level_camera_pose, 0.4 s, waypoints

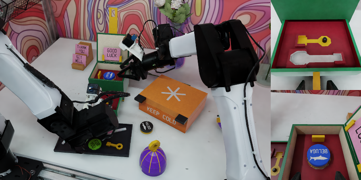R -47 463 669, -89 43 14, 15 -1 99, 44. L -119 539 517, 12 52 84, 99 0 -15, 25. Camera 566, 0 64 77, 100 0 0
R488616417411543514515499599044 L470635379512552584599500485025

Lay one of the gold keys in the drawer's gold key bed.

R488617417411544514515500599045 L470635379512553584599500486026
